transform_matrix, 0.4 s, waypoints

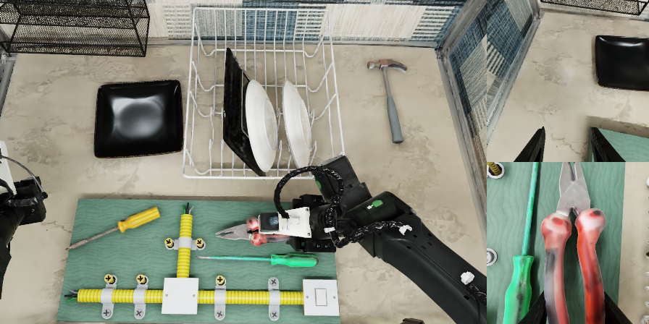R 231 -124 90, 14 46 -88, 99 1 16, 48. L 296 364 175, 74 13 -66, 17 -99 1, 44. Camera 14 -6 881, 42 -3 -91, -3 -100 2
right matrix: -0.082 0.987 0.138 0.231 0.890 0.010 0.456 -0.124 0.449 0.161 -0.879 0.090; gripper: 0.048
left matrix: 0.645 0.172 0.745 0.296 0.118 -0.985 0.125 0.364 0.755 0.007 -0.655 0.175; gripper: 0.044

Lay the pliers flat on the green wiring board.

right matrix: -0.037 0.980 0.195 0.238 0.889 -0.057 0.455 -0.125 0.457 0.190 -0.869 0.068; gripper: 0.003
left matrix: 0.645 0.173 0.745 0.296 0.119 -0.985 0.127 0.364 0.755 0.007 -0.655 0.175
